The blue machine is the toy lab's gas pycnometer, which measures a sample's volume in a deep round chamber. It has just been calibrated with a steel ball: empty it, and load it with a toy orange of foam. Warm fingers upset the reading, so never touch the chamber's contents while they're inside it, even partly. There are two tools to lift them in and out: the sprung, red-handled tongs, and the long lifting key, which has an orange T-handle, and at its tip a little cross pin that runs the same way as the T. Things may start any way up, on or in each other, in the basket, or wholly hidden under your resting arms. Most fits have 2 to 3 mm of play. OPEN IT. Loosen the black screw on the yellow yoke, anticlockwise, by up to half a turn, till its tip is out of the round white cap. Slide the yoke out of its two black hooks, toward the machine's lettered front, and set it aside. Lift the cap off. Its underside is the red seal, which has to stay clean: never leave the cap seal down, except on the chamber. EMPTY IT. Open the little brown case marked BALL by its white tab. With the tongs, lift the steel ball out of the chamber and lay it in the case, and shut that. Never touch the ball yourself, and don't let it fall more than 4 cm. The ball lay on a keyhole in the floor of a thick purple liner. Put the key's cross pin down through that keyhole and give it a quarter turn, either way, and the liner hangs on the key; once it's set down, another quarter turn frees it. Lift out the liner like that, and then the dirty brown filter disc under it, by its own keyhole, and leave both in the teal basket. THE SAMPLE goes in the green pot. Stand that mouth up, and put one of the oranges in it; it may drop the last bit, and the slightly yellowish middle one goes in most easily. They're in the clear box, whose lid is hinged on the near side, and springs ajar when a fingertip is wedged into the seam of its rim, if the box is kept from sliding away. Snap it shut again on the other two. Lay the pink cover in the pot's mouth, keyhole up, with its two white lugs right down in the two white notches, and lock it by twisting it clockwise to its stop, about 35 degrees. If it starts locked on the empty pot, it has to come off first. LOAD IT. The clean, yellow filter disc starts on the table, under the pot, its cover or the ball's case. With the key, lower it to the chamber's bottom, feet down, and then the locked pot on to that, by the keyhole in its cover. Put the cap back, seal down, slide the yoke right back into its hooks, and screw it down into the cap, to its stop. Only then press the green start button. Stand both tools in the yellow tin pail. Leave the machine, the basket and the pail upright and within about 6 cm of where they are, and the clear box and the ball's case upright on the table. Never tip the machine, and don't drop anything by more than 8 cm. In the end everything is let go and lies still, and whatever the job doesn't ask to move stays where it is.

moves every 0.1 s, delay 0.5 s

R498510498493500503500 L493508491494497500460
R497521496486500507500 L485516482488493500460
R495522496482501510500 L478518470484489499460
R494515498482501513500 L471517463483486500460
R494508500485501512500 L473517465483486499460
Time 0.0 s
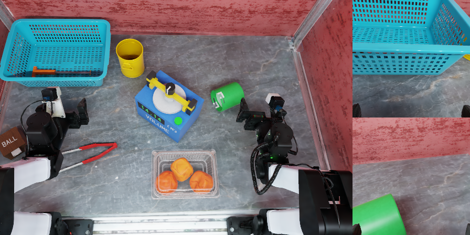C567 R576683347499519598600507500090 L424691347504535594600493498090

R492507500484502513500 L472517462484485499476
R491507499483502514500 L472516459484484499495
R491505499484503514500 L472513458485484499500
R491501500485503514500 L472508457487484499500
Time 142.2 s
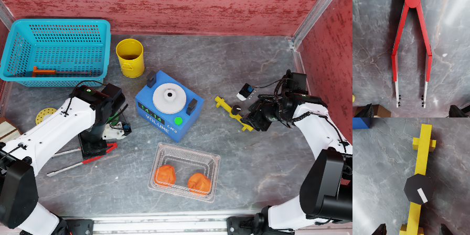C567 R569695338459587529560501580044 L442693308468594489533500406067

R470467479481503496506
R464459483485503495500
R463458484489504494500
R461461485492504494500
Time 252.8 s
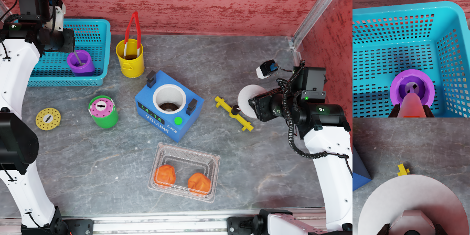C567 R567664337477580556593500538036 L423669388500580560600499502018

L491502495505472499490
L491503494505472498490
L492503494504472498490
L493503494504473497490
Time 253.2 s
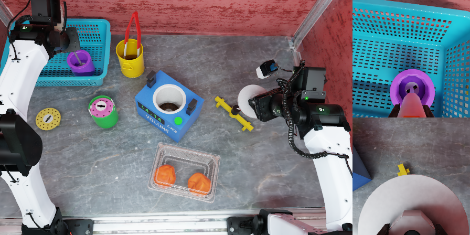C567 R567664337477580556593500538036 L423669387486578560597497525018

L494503495503476498490
L496503496502480498490
L497503498501485499490
L498503500500490500490
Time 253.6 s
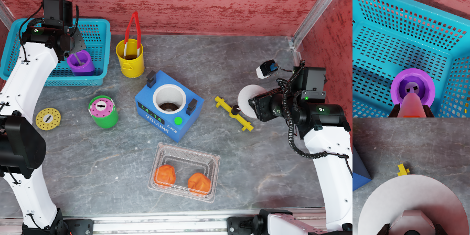C567 R567664337477580556593500538036 L424669385473576559588494547018

L498503500499493501490
L497502501499496501490
L497503501499497501490
L497503501
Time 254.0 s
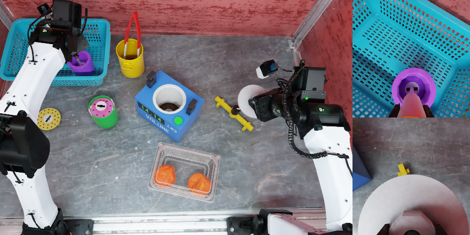C567 R567664337477580556593500538036 L424669384465575556579491561018

L498503501
L498502501
L498502500
L498503500
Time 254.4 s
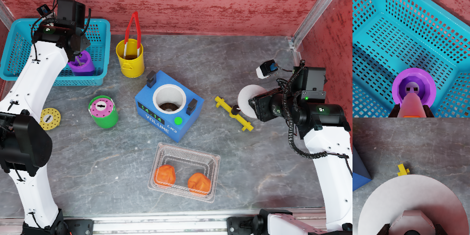C567 R567664337477580556593500538036 L424669384464575555577491563018

L499502500
L500502500
L500502500
L500502500
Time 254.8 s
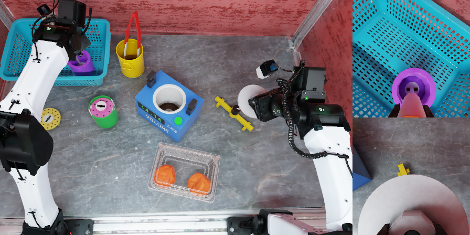C567 R567664337477580556593500538036 L424669384463575555577492564018

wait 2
L500502500
L500502500
L500502500
hold
L499502500
L497502500
L497502500499499500490
L496501501
L496501501
L497501500
L497500499
L497499499
L497497499
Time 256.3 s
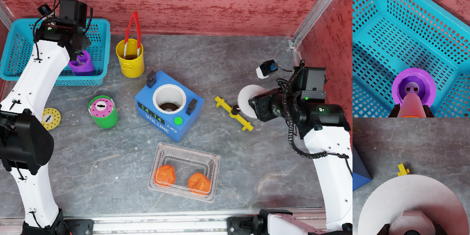C567 R567664337477580556593500538036 L424669384462575555576492564018

L497495499501500499490
L497493498
L497491498
L497489498502500499490
L497486497503500499490
L497483497503500499490
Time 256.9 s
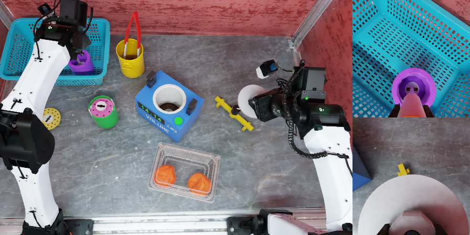C567 R567664337477580556593500538036 L424669385462575554576492564018

L497480496504500498490
L497478496505500498490
L497477496505500498490
L497477496505500498490
L497477495504500498490
L497477495504500498490
L497477496505500498490
L497477496505500498490
L497477496505500498490
L498478496505500499490
L501479498505501499490
L505480501506501499490
L506484504506501499490
L505490505504501499490
L503495506503501499490
L503497506
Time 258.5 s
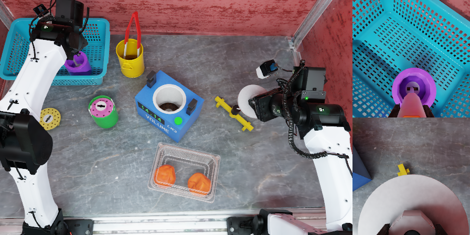C567 R567664337477580556593500538036 L421668382461576553575493566018

L502497505
L502498504
L501498503
L501499502
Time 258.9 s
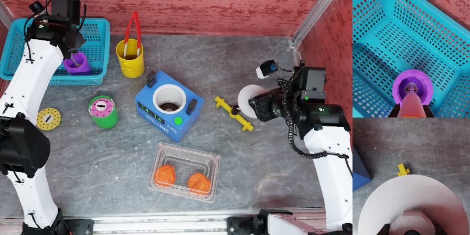C567 R567664337477580556593500538036 L421665382461574555575491565018

hold
hold
hold
hold
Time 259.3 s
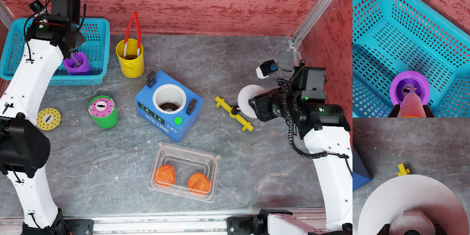C567 R567664337477580556593500538036 L422664383462574556575489565018

hold
hold
L502497499498505502490
L503493497497509503490
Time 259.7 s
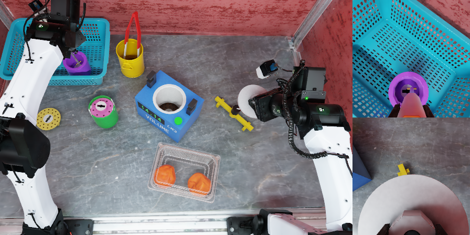C567 R567664337477580556593500538036 L422663383462573557575489565018

L504482494497516504490
L503472489497520505490
L502462484497522505490
L501457480497522505490
L500459473495520504490
L503465466492519503490
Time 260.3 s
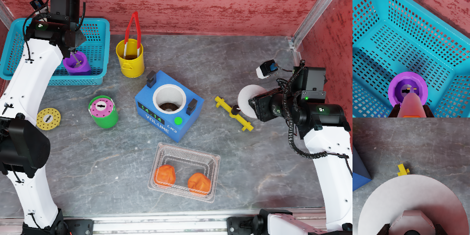C567 R567664337477580556593500538036 L423663384465574558580492559018

L511473459490516502490
L518478456489514501490
L520483455489512501490
L525484457490513501490
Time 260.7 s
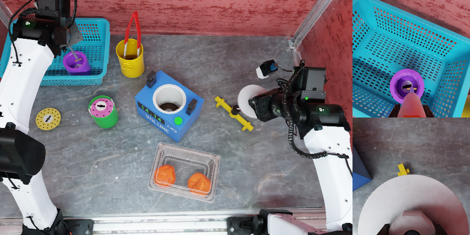C567 R567664337477580556593500538036 L424650379476573563592496539018

L530484457491514501490
L529483460493514500490
L531482463495515500490
L532482466496516500490
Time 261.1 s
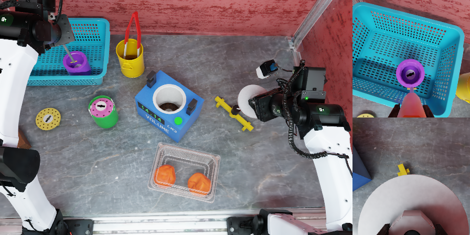C567 R567664337477580556593500538036 L427642371482577561596499529018

L533484469497517500490
L536487471498518500490
L537490471498518500490
L536491474498517500490
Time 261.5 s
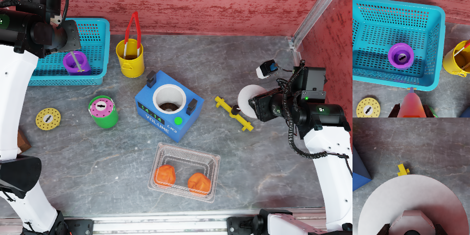C567 R567664337477580556593500538036 L437636361490580559599501515018

L537492475499518500490
L538493476499518500490
L536496477499517500490
L538497477499517500490
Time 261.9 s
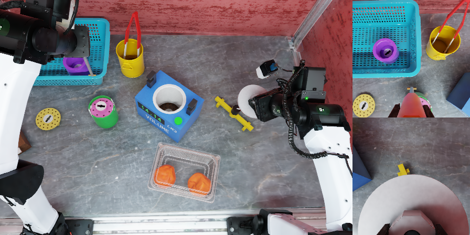C567 R567664337477580556593500538036 L450631354502580560600501495018

L539497478500517499490
L538497479500516499490
L539500480501517499490
L540502482501517499490
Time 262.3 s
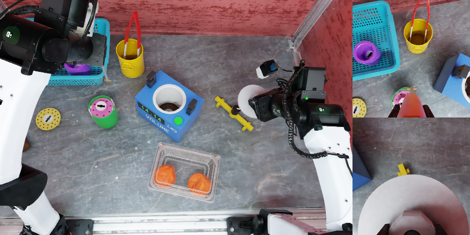C567 R567664337477580556593500538036 L461629349512580559598501478018

L540504484502517498490
L538509486501515498490
L534512488501513499490
L529510491501511498490
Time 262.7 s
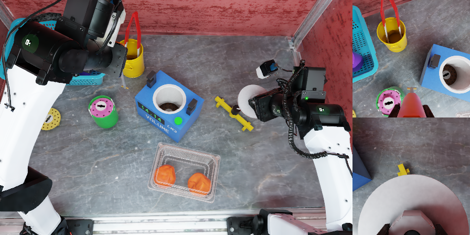C567 R567664337477580556593500538036 L474629343521580556592502462018

L524507493502509498490
L519504494502508497490
L514501495502506498490
L512501494502505498490
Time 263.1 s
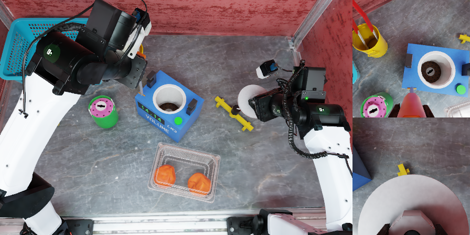C567 R567664337477580556593500538036 L487632339531580551584502446018

L510502494501504498490
L510504494500504498490
L509504494500504499490
L510504494500504499490
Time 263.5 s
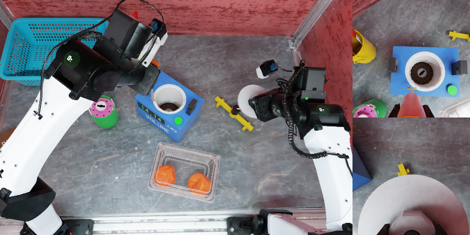C567 R567664337477580556593500538036 L492635338534580550581502441018

L510506494500504499490
L507505495499503499490
L504504496
L502501496
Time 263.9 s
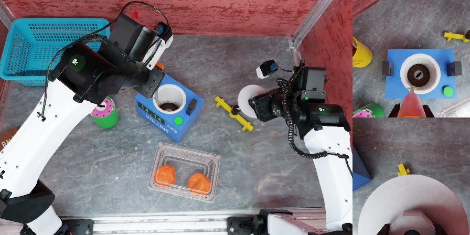C567 R567664337477580556593500538036 L494635337536579550579502439018

L502501496
L502501496
L502501496
L502501497
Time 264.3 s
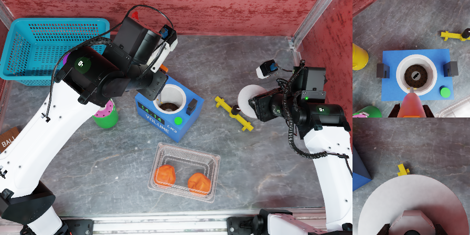C567 R567664337477580556593500538036 L496636336537579549578503437018

L501500497
hold
hold
hold
hold
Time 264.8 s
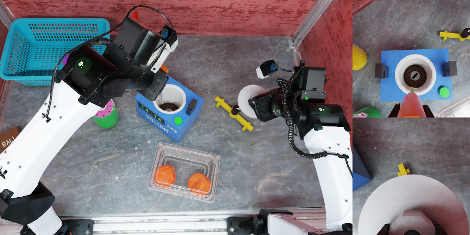C567 R567664337477580556593500538036 L497637336538579548577502436018

hold
hold
L502501505501495498490
L505500511502490496490
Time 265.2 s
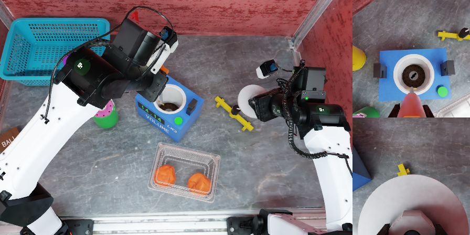C567 R567664337477580556593500538036 L497636335539579548577501436018

L509503516503483494490
L510505521503477493490
L507515520501473495490
L504523519499471496490
L502533517497470499490
L501539515496470501490
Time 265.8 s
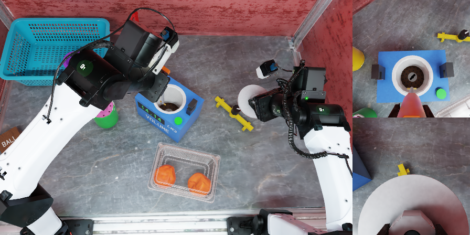C567 R567664337477580556593500538036 L499637336539577551579500439018

L500541513495470502490
L499540512495471502490
L498539511496472502490
L497538510496472503490
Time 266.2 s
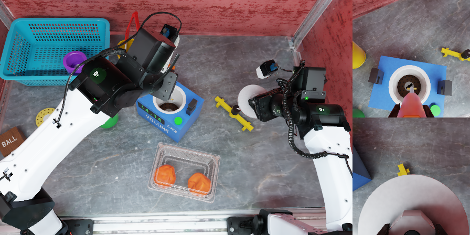C567 R567664337477580556593500538036 L502639338531574559590495458017

L496534509497473503490
L495530508498475503490
L493523507499479503490
L492519507499483504490
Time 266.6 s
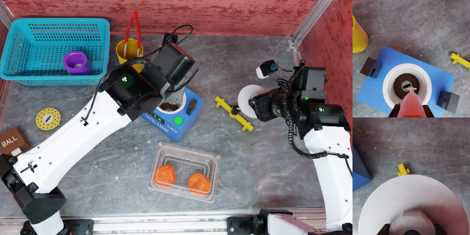C567 R567664337477580556593500538036 L504649340518577561598493480018

L492516507500486504490
L493516506500488504490
L493516504500491505490
L494517504499493506490
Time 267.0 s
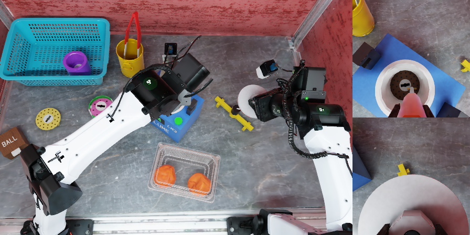C567 R567664337477580556593500538036 L506658341506580560600493500018

L494518504499495507490
L493518505499495507490
L493516505499496507490
L493516504499496507490
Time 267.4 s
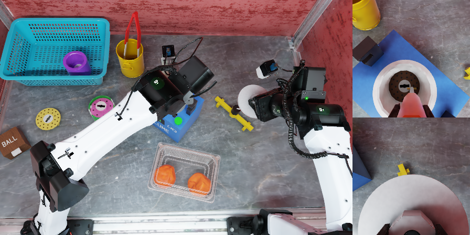C567 R567664337477580556593500538036 L506660341502580560599491509018

L493516504499496508490
L493515504499496507490
L493514504499496507490
L493512504499496507490
